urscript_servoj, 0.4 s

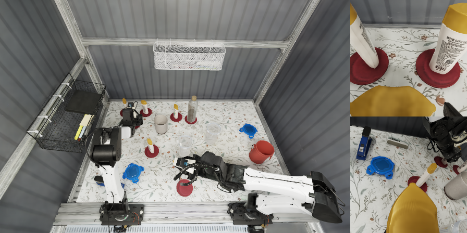R joints 67 67 40 2 4 -21, 159 40 208, 41 81 -42, 90 -28 34, 25. L joints 1 117 64 22 -2 -1, 543 314 72, 85 3 -52, 4 -100 0, 69. Camera -125 66 893, 63 -2 -78, -1 -100 1
servoj([1.1656, 1.1685, 0.7034, 0.0298, 0.0697, -0.3707]) # right
rq_move(189) # right
servoj([0.0155, 2.0432, 1.1203, 0.3764, -0.0338, -0.0201]) # left
rq_move(72) # left

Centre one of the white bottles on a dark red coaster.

servoj([1.2055, 1.0956, 0.3069, 0.3280, -0.0341, -0.0071]) # right
rq_move(218) # right
servoj([0.0319, 2.0694, 1.1581, 0.3686, -0.0188, -0.0108]) # left
rq_move(114) # left
